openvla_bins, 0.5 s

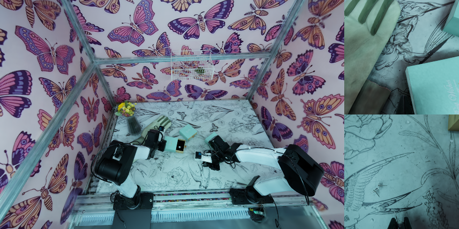R 192 297 840, -46 55 70, 10 -74 66, 12. L -68 181 954, 28 -3 96, 93 27 -26, 0. Camera 872, -2 -65 -76

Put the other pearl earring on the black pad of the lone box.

128 127 128 128 128 128 19 128 128 128 128 128 128 0
